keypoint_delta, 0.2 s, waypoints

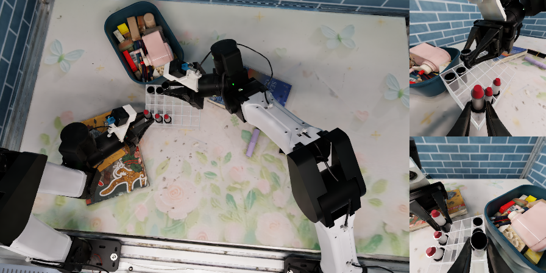R -93 665 283, -93 35 8, 8 -1 100, 19. L -151 693 211, 74 25 62, 64 0 -77, 20. Camera 750, 0 97 23, 100 0 0

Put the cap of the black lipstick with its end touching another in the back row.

R501501498501502506501502496 L500500500497500504503500497
